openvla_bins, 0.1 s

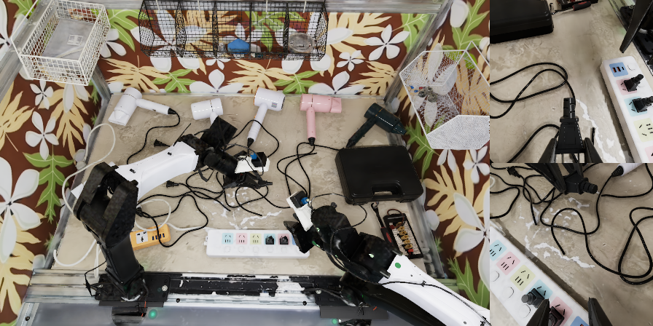R 129 159 800, -50 -15 85, 79 -49 38, 34. L 35 56 851, 77 47 44, -21 83 -51, 26. Camera 898, -1 -52 -86

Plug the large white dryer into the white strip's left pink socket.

128 127 129 136 121 124 95 129 134 127 128 138 138 0
